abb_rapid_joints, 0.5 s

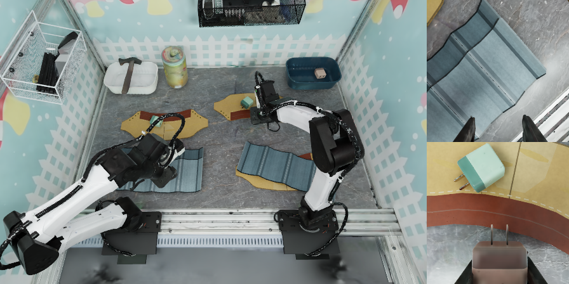R joints 21 104 65 -21 5 10, 409 -170 61, 49 7 -87, 14 -99 0, 40. L joints -45 48 42 -58 -1 1, 142 166 133, 30 -30 -91, -70 -71 0, 42. Camera -169 4 902, 48 1 -88, -1 -100 -2
T_ROB_R: MoveAbsJ [20.9,103.6,64.7,-21.4,5.1,10.4], vmax, fine, tool0;
T_ROB_R: g_MoveTo 39.9;
T_ROB_L: MoveAbsJ [-44.8,48.3,41.8,-58.3,-0.6,1.4], vmax, fine, tool0;
T_ROB_L: g_MoveTo 41.9;

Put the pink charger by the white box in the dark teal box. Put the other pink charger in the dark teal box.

T_ROB_R: MoveAbsJ [12.0,100.0,77.1,-33.0,2.7,3.0], vmax, fine, tool0;
T_ROB_R: g_MoveTo 14.0;
T_ROB_L: g_MoveTo 41.6;
